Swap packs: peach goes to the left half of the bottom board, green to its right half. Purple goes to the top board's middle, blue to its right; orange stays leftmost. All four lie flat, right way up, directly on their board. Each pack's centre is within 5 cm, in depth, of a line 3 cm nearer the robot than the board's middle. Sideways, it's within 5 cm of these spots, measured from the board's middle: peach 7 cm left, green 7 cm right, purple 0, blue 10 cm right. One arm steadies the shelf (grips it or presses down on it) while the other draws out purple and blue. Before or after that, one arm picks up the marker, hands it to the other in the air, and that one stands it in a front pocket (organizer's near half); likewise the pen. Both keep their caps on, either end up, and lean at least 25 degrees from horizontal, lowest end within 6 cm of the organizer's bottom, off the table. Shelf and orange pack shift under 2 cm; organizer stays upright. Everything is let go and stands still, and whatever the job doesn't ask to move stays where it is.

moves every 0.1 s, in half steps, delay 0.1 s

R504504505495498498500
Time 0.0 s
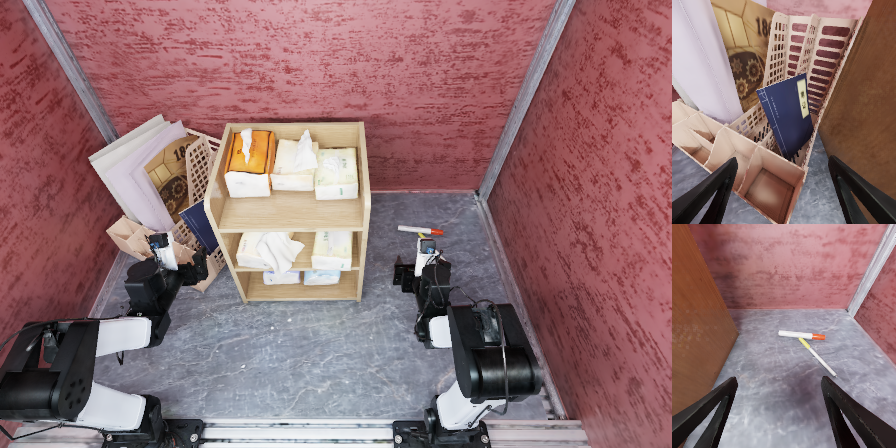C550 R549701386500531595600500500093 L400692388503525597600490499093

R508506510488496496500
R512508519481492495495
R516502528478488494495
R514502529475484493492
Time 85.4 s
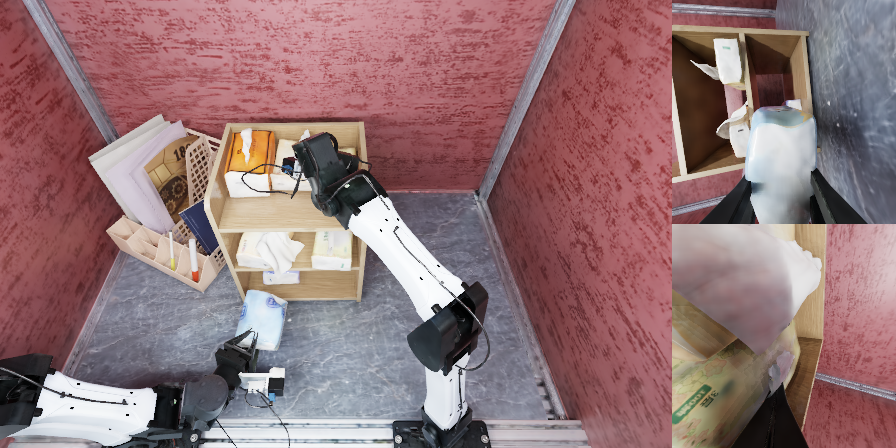C550 R502634401517545588520411542000 L452697332539521590491598481042

R504532498489500494500
R504530498489500494500
R503526497491500493500
R504526498491500493500
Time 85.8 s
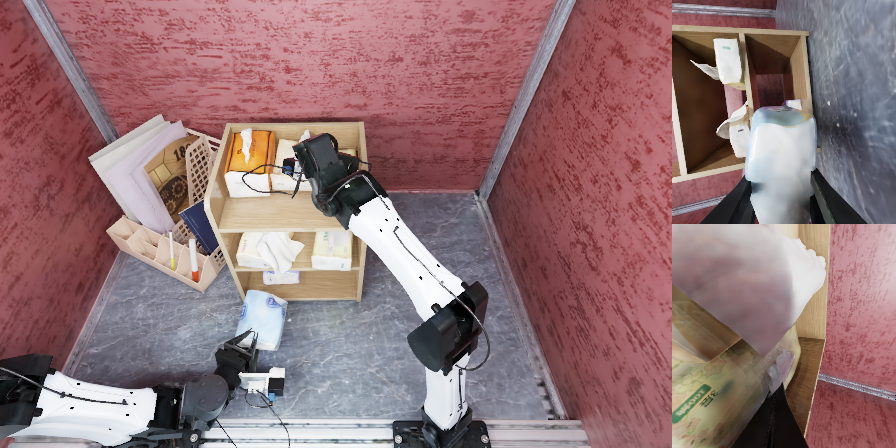C550 R502635401517546587520412543000 L452697332539521590491598481042

R504524498491500493500
R503522497492500492500 L500500500500500500504
R503522497492500492500
R504520498492502492500
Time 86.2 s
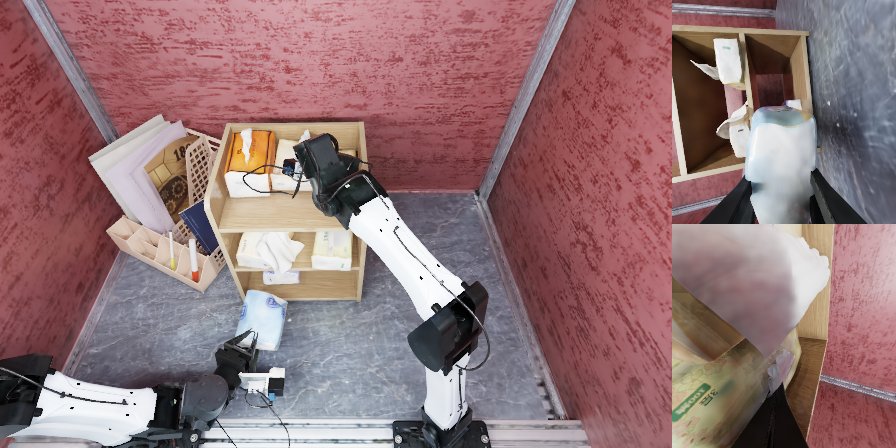C550 R502636401516547587520412544000 L452697332539521590491598481042

R504518498492502492500
R503518497492502492500
R504518498492502492500
R504518498492500492500
R504518498492500492500
R504518498492500492500
R504518498492500492500
R504518498492500492500
R504518498492502492500
R502520478492502492500
R501520456494502492500
R499522435492502492500
R500522420492500492500
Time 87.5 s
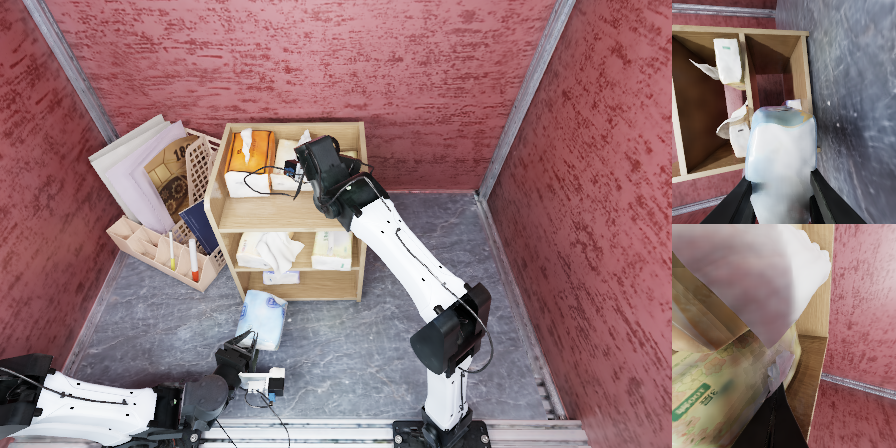C550 R503636399517546587521412543000 L452697332539521590491598481042

R490522418490498491500
R487524417488498492500
R485522417488498492500
R486522415489496494500
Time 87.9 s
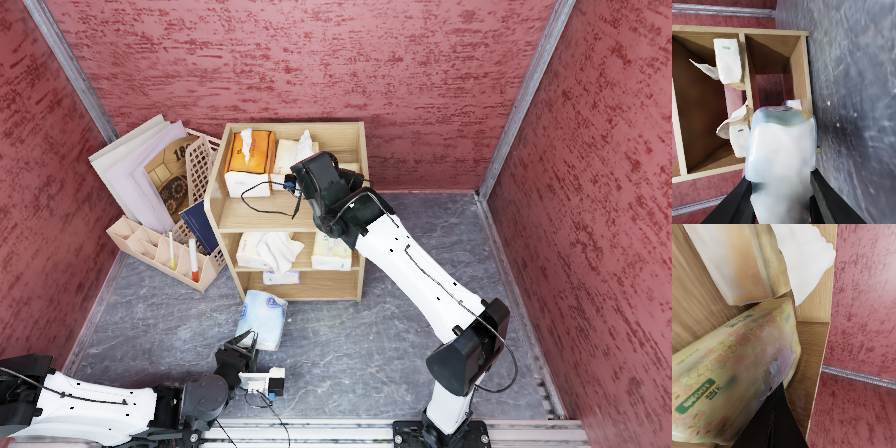C550 R504636388519546587521412543000 L452697332539521590491598481042

R488522412487496495500
R488522412487496495500
R488520418487496495500
R489520420487496495500
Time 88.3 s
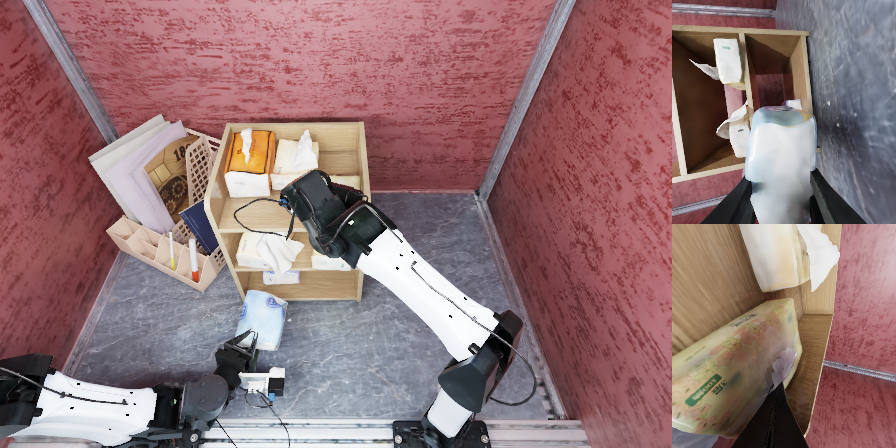C550 R503636377519548586521413544000 L452697332539521590491598481041

R491520441488496496500
R492518460490494496500
R492494475498494494500
R490468480506494493500
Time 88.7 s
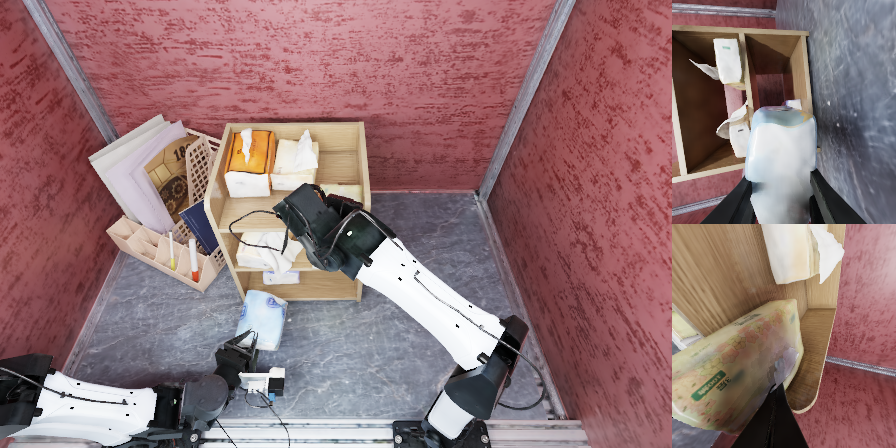C550 R503636371520549585521413545000 L452697332539521590491598481041

R491450482512494493500
R488432487518494492500
R487434495519494499500
R487436499520496502500
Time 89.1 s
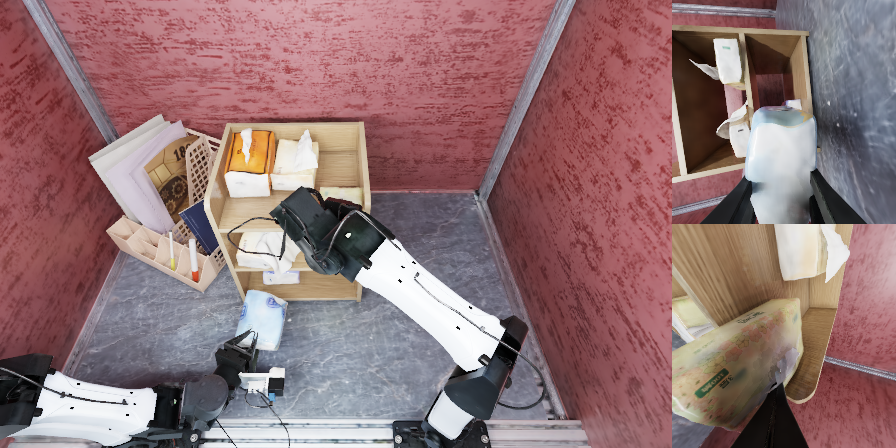C550 R503636368522549584514413547000 L452697332539521590491598481041

R487438501523498508500
R487438501524498510500
R487438501522498511500
R487438501522498511500
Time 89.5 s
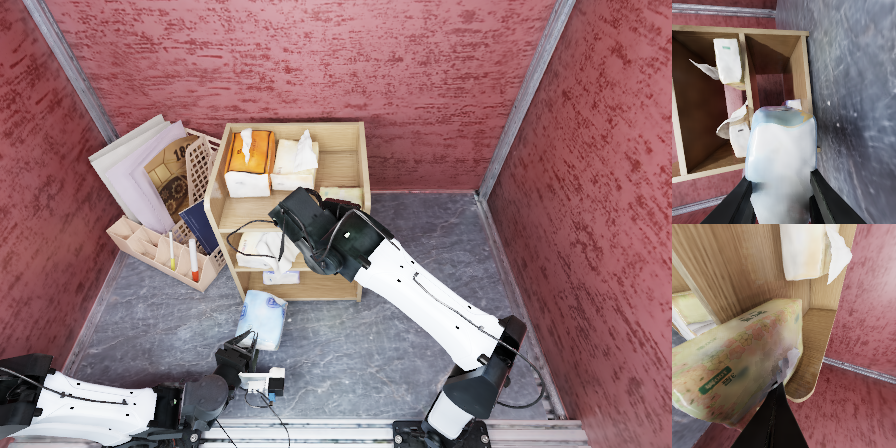C550 R503636368522549584511413548000 L452697332539521590491598481041

R488440503522500512500
R494448507520502511500
R499462507515502511500
R499472507511502511500
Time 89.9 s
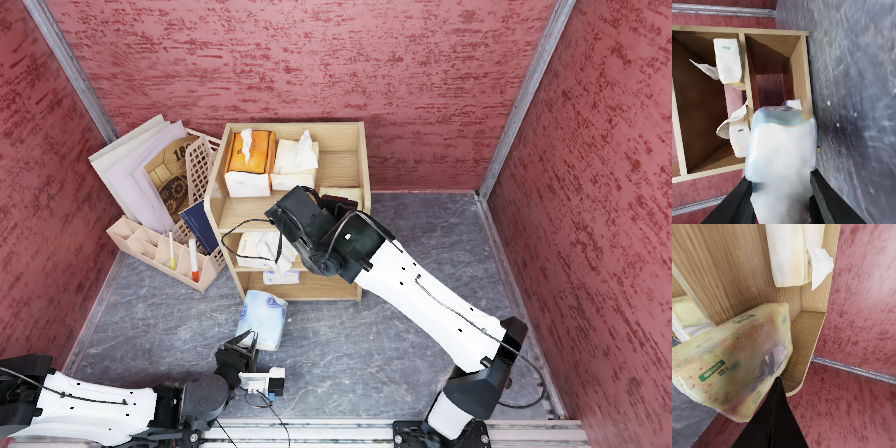C550 R501631368521545587511411543000 L452697332539521590491598481041

R499480503508502510500
R503486501505502507500
R504492498
R504496498
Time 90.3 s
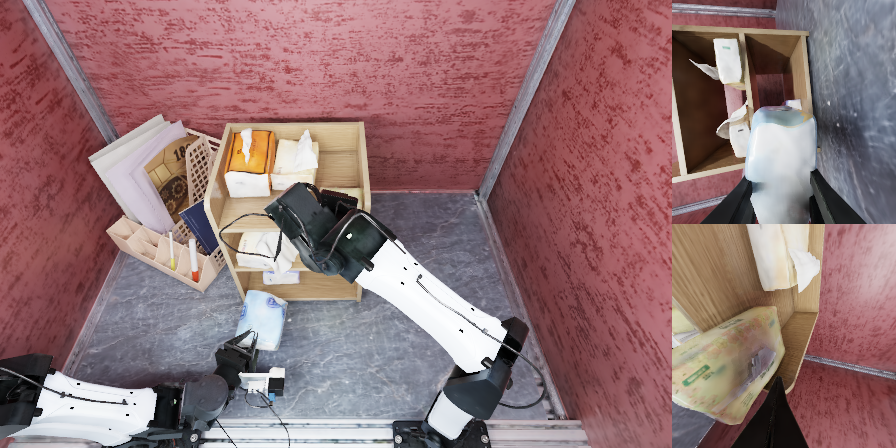C550 R501629369520542589514409540000 L452697332539521590491598481041

R504498498
hold
hold
hold
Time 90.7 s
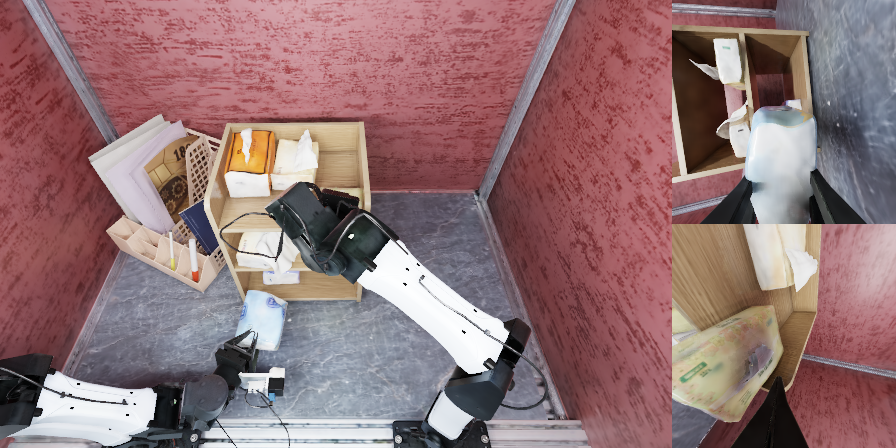C550 R501628369520542589515409539000 L452697332539521590491598481041

hold
R499496477506492500500
R499490451511486500500
R500486426518478497500
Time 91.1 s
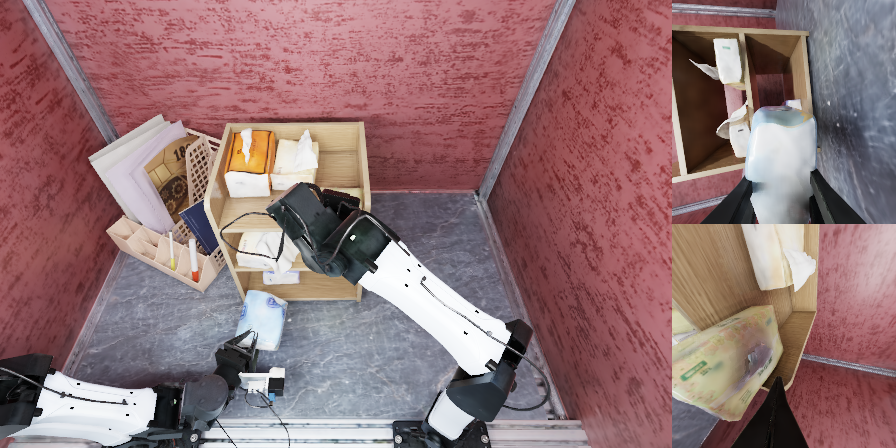C550 R501628367518541590516409538000 L452697332539521590491598481041

R497480419522476495500
R495488446517484495500
R492492449518486492514
R489500446521484489507
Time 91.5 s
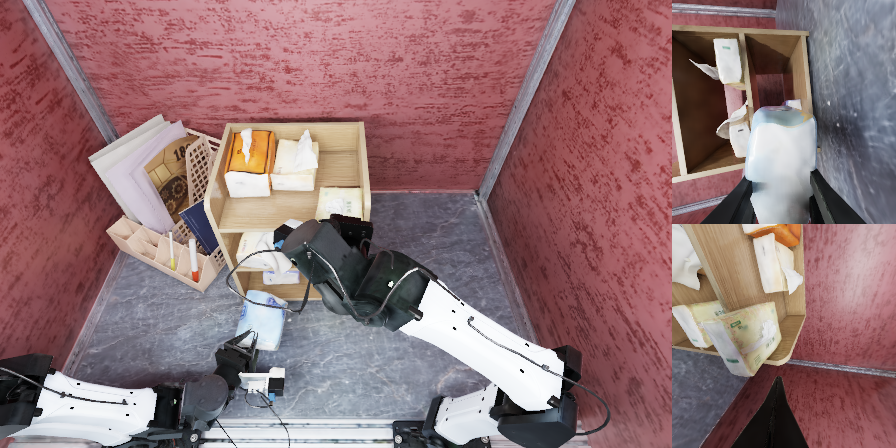C550 R503623354506531595514406530002 L452697332539521590491598481041

R488524455519484483518
R495530476518490486514
R496538500516498487531
R489548509514500488521
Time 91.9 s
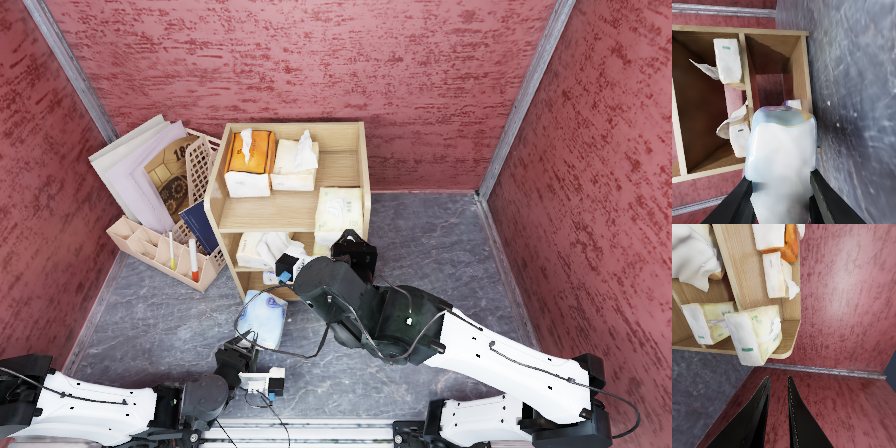C550 R503626347499523597508403523027 L452697332539521590491598481041

R486550512513500488531
R487548512513500490521
R489544511512498493530
R491542510512498493520
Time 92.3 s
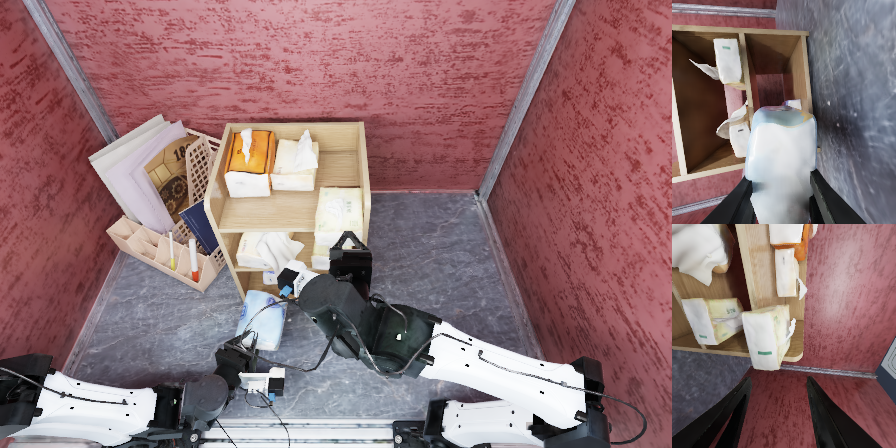C550 R502635348500517598502402517067 L452697332539521590491598481041

R492534508510498494521
R493530509510500494511
R495518509507500495506
R496512506505500496500
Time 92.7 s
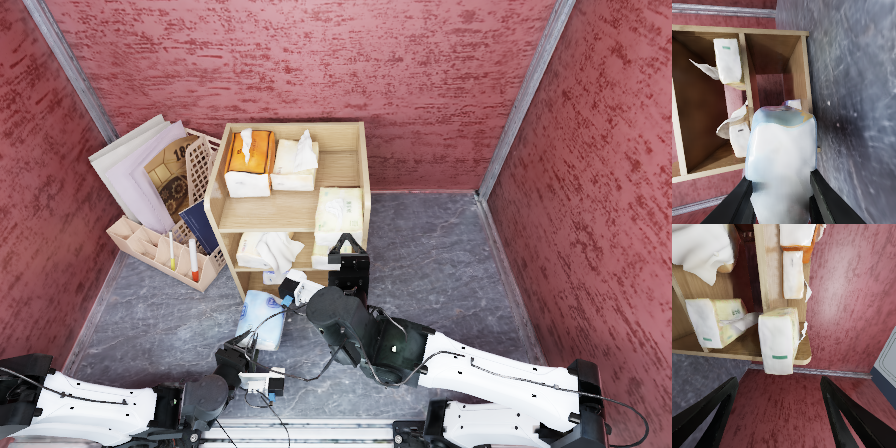C550 R501640348499513599500401513092 L452697332539521590491598481041

R497508519
R498512531
R495518545500500494500
R486522549499496492500
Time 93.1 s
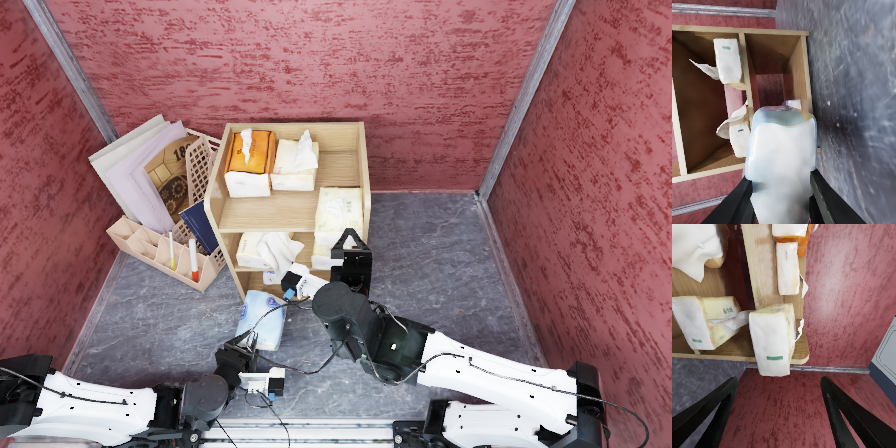C550 R503639351502510599502401510092 L452697332539521590491598481041

R477526549496492491500
R475526545496490491500
R477522538497488493500
R477518527498488494500
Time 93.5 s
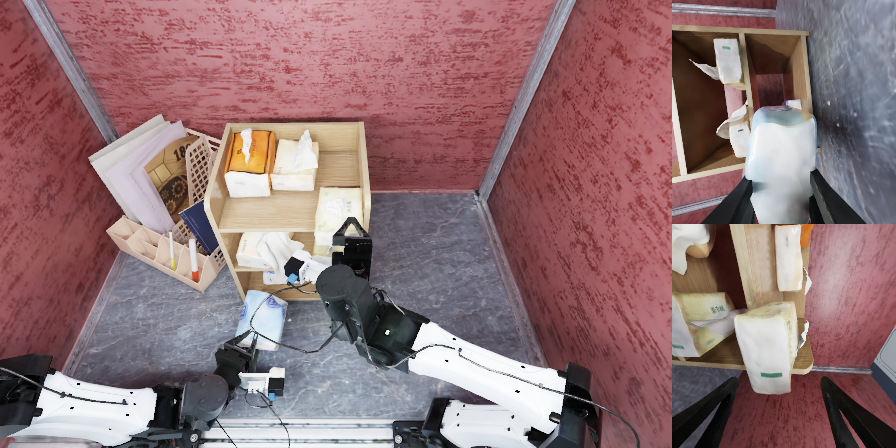C550 R504640358504511599501401511092 L452697332539521590491598481041

R477518523498490494500
R477518523498490494500
R478520524497492493500
R480518525498492494500
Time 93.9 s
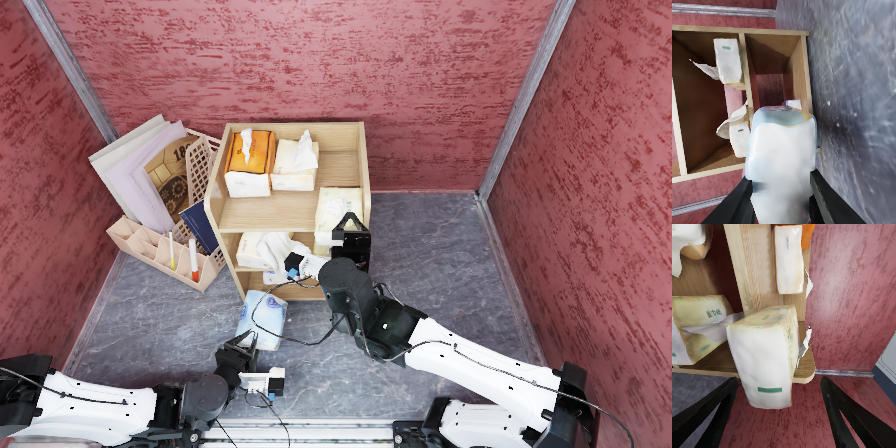C550 R503640361503511599501401511092 L452697332539521590491598481041

R479516524498492494500
R482512520498492496500
R482510514498492496500
R480508510498492496500
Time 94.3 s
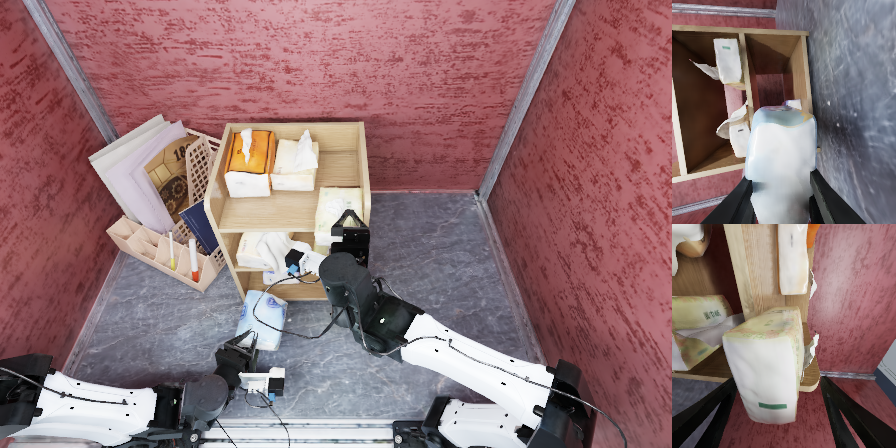C550 R503641364502511599500401511092 L452697332539521590491598481041

R482508508498492496494
R482508508498494496494
R483508507498494496488
R487508505498496496488
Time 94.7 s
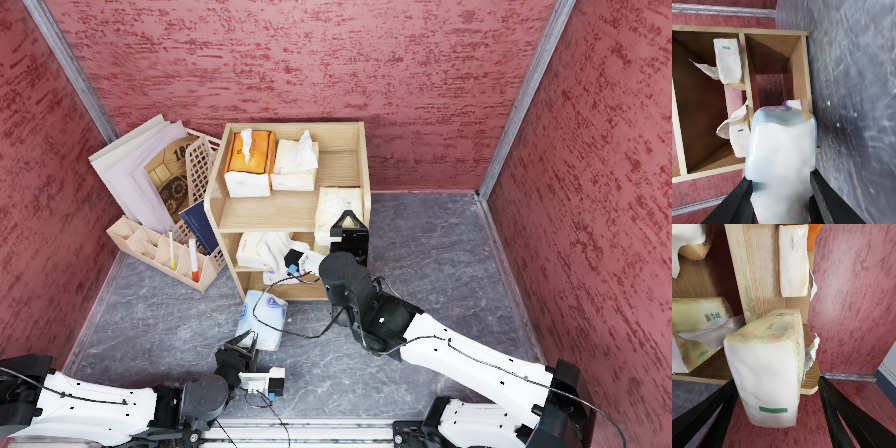C550 R502642364501512599500401512085 L452697332539521590491598481041

R493502503499496498488
R496498502502498499488
R499498503502500499488
R500500500500500500488
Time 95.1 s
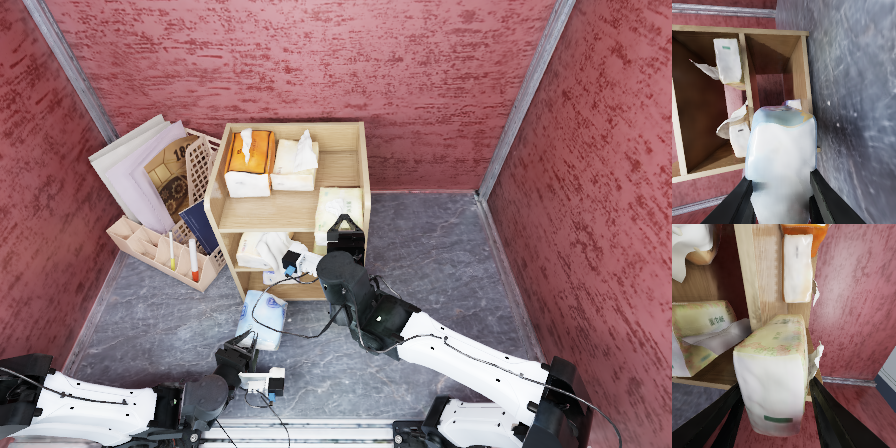C550 R501642365499512599498401512066 L452697332539521590491598481041

R500502500500500500488
R500504500500500500488
R500504500500500500488
R502504499499500498488
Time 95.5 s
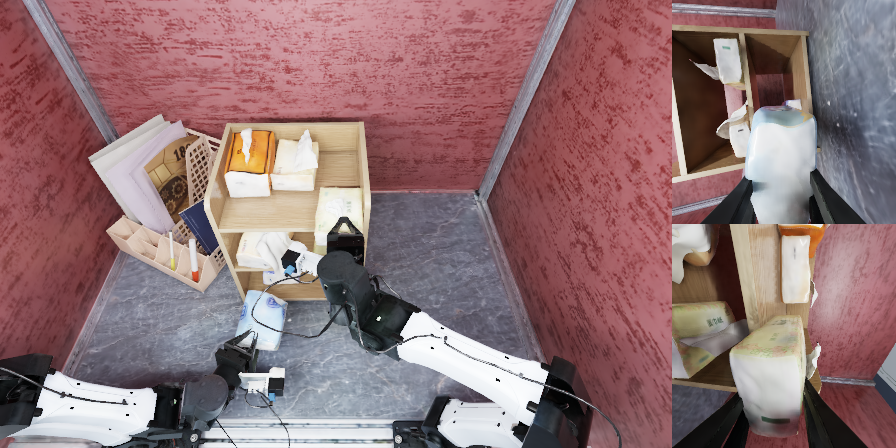C550 R501642365499511599499401511048 L452697332539521590491598481041

R502504499499500498488
R502504499499500498488
R502504499500502500488
R502504499500502500488
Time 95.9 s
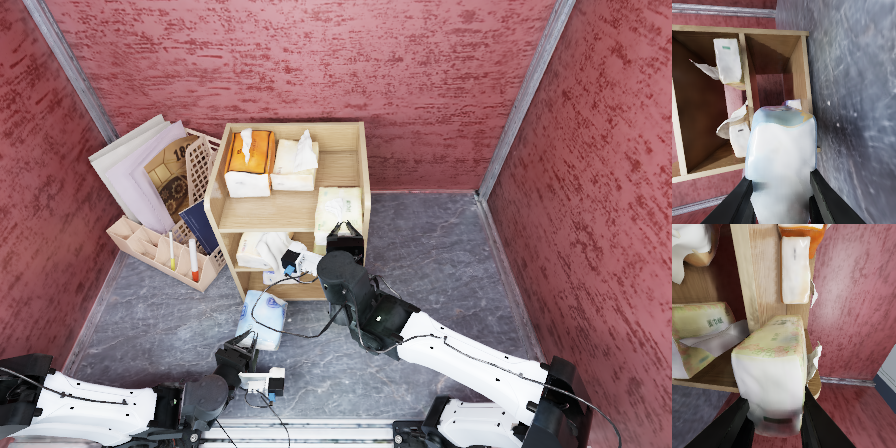C550 R501642365499511599498401511040 L452697332539521590491598481041

R502504499500502500494
R502502499500502500494
R502502499500502500494
R502502499500502500504
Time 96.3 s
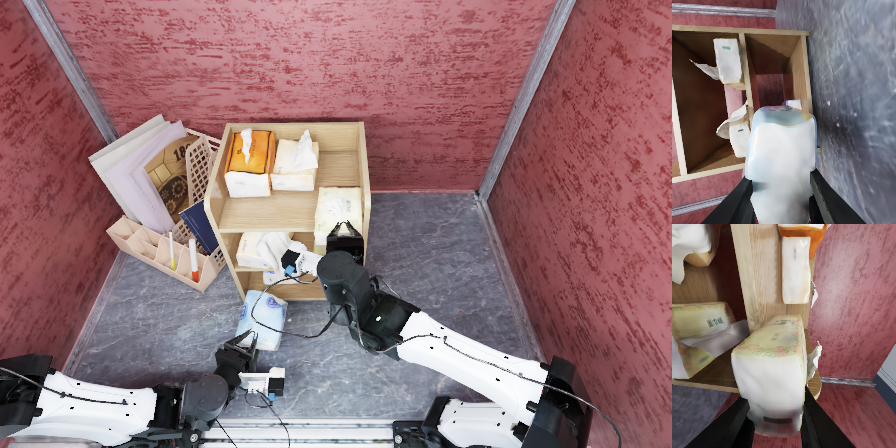C550 R501642365499511599498401511040 L452697332539521590491598481041

hold
R503502501
R503502501
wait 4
R501482497504500498500 L499488498
R501462493508500499500 L499478498502502499500
R501456465508492499500 L497464499
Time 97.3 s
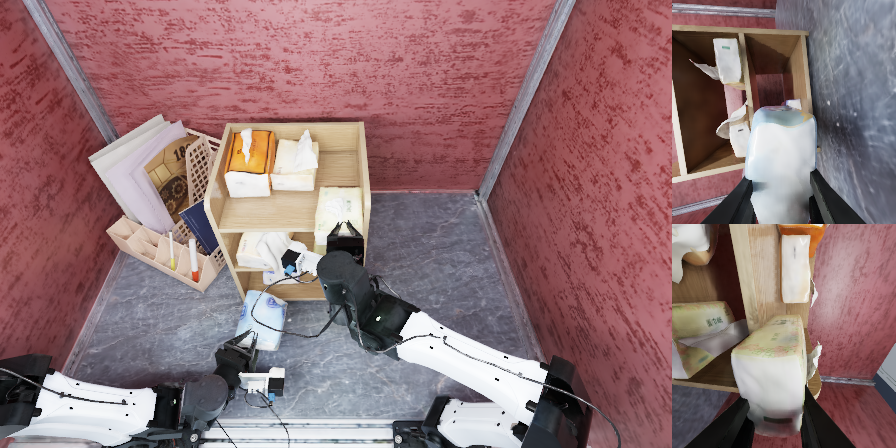C550 R501642365499511599498401511040 L452697332539521590491598481041

R503450438509486501500 L499454498
R504448425508482503500 L504458498502504504500
R509458416506480504500 L504458498502504506500
R508474414503480501500 L501460497501504508500
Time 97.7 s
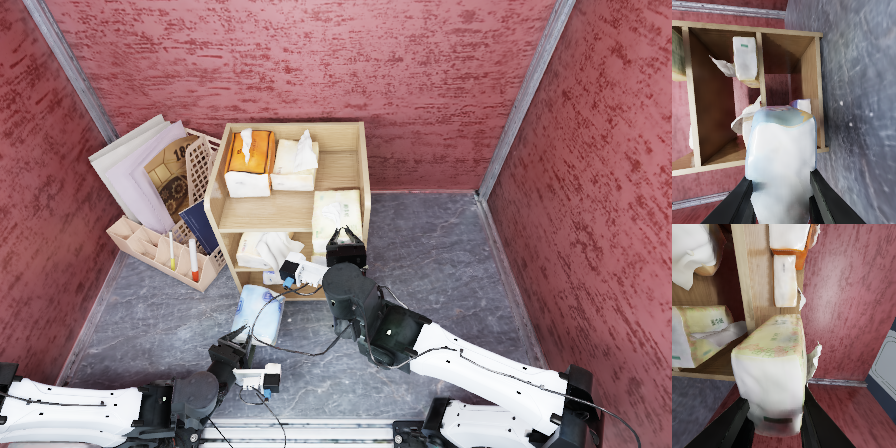C550 R500637357492508599498400508040 L451690332540518590495598483041

R504488410498478496500 L501456497501504508500
R505492433498484496500 L503460497500504506500
R511512442497482497500 L503448497502506506500
R513536443494476496500 L503434497503506507500
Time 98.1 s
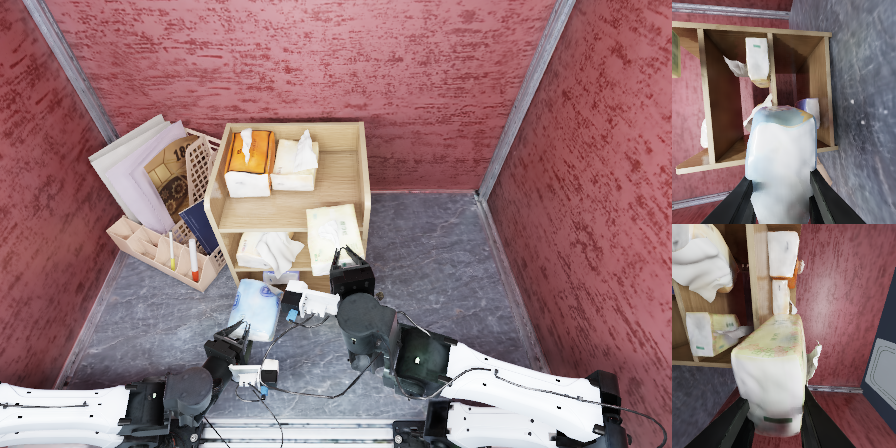C550 R500634343480507598498400507040 L450683332540518590494598484041

R511542443494474496500 L505424496503506503500
R507552458493474499500 L506416498503506503500
R504564479492478501500 L504420498504506505500
R499582487491478499500 L504418498504506505500
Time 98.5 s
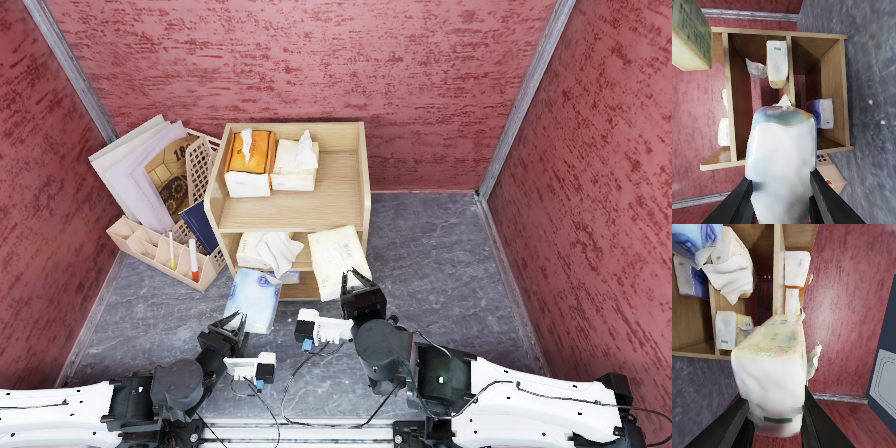C550 R502642336471510595494401509040 L451672332541515590495599486041

R492560490492480501500 L502436499504506505500
R491550493494486507500 L502432499503506503500
R489548494494490511500 L502428499504506505500
R491564495493492509500 L504412498505506502500
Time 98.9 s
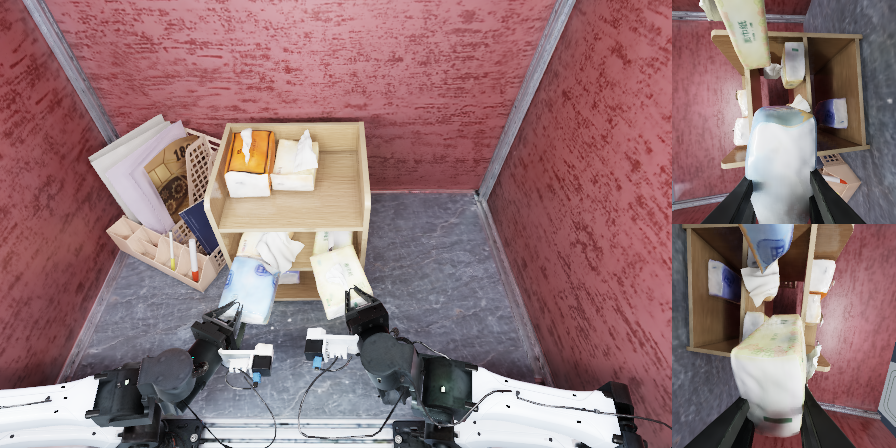C550 R503656335466515593489401512040 L451662333542514590494599488041

R490544496494492511500 L504426498504506500500
R490538498493492514500 L513432499504504500500
R488540498493492516500 L522436502503504503500
R491558499493492514500 L532424504503504503500
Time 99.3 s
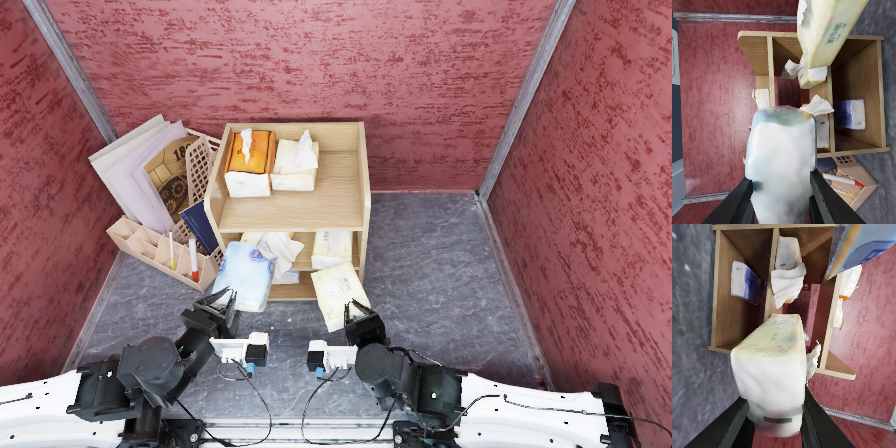C550 R503669335466521592486402517040 L452650333543510590497599490041

R488542498495490513500 L524434501
R487536501493486514500 L538444504504500498500
R483532505492484516500 L555456508504496500500
R483542507491480515500 L568450509506492498500
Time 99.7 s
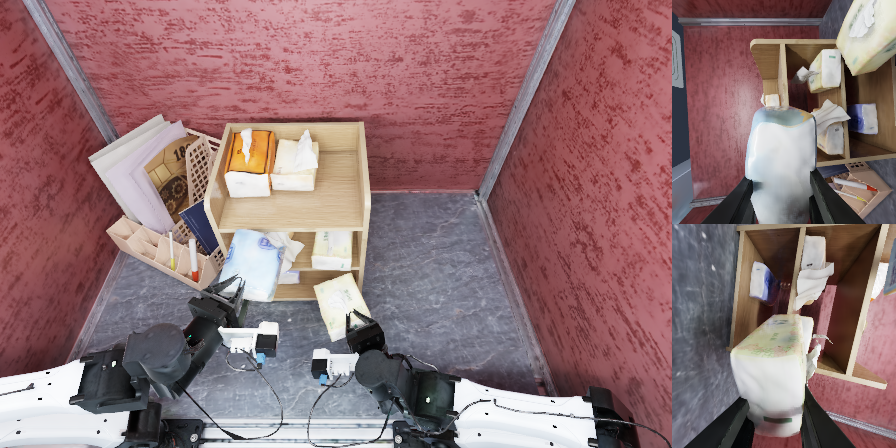C550 R504681336465525590484404521040 L457642334542510590495599491041

R480540504491478510500 L580452510505492496500
R476530504494474511500 L581452508505490491500
R471520503496472510500 L575442508507488486500
R471518503496472510500 L577444507507488484500
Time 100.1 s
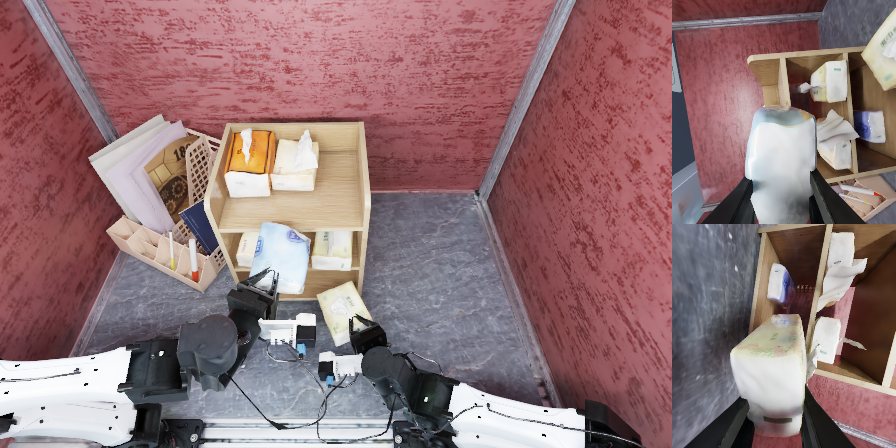C550 R506693338461532586482405527040 L473640337536511593491599492041

R470514501497472508500 L570450506505490487500
R469506498499472509500 L559454506504490488500
R469498498500474511500 L546458502504492490500
R469488498503478512500 L534464499502494490500
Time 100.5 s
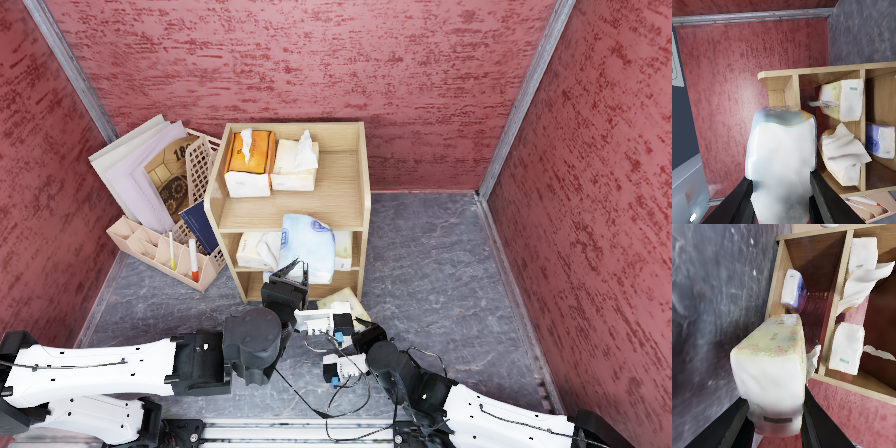C550 R506699339456537582479407530040 L483637339532509594493600493041

R471484499505480511500 L529470497503496492500
R473482498504482509500 L526472496501498493500
R476484499504484509500 L524474496502498495500
R478482498506486508500 L524474496502498495500
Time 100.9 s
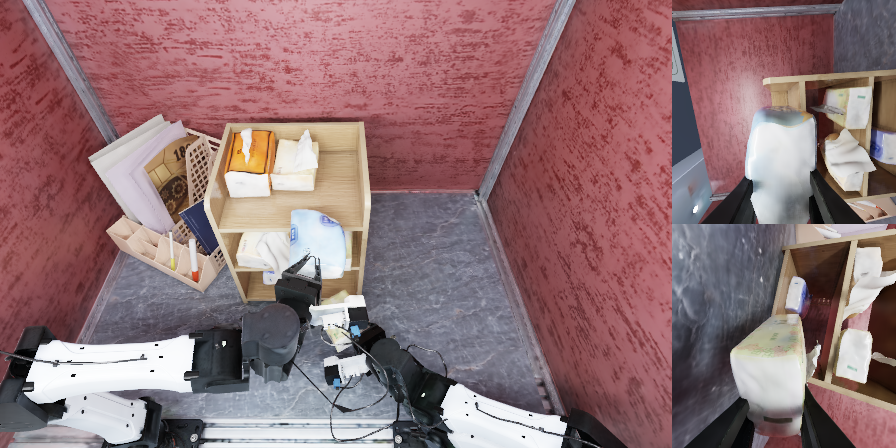C550 R505701339453538579478408531040 L488635340529507596494600494041

R478484500506486508500 L524476495
R480484499506486508500 L524478495
R481482501506488508500 L523478493
R480478499506488508500 L518478492
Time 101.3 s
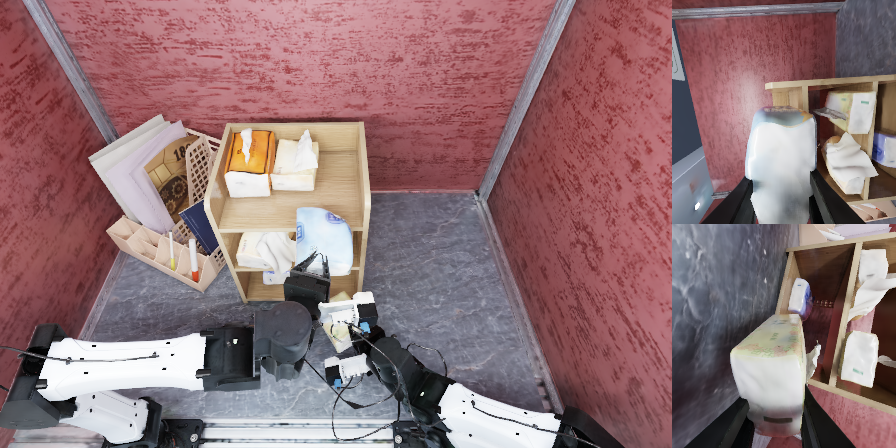C550 R505703340451539578477408532040 L490634341527507596495600494041

R478476500506488510500 L514478492
R480474499506490510500 L510480492
R480474499506490508500 L508482492
R482474499506490508500 L508482492
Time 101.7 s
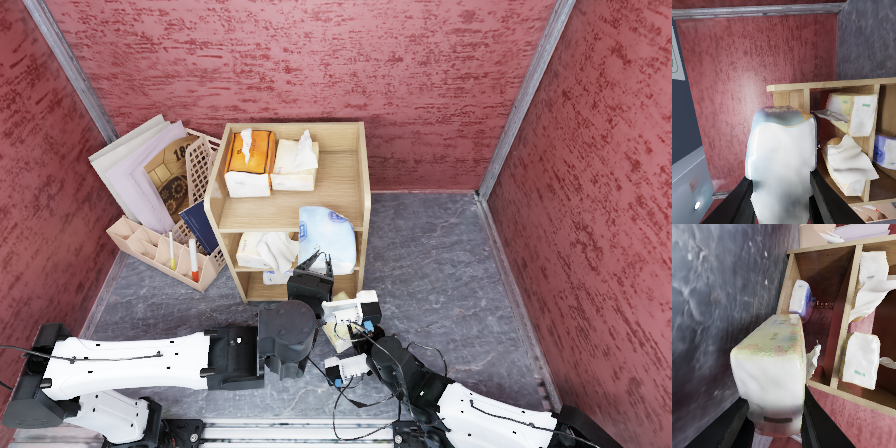C550 R505703340450539577477408532040 L491634341527507596495600494041

R482474499506492508500 L507482491
R485476500506494508500 L508484492
R487482501505496507500 L505492496
R492484501504496505500
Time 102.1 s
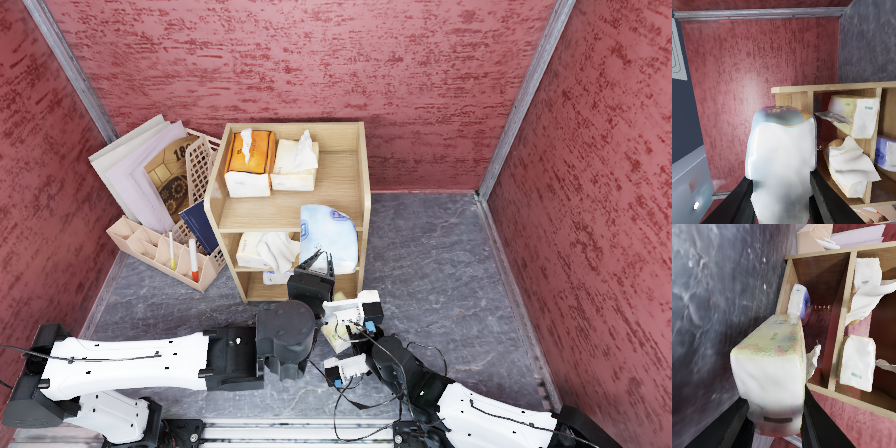C550 R504702339448538576478407531040 L492632340528506596497600495041

R494490502
R496494502
hold
R501496502
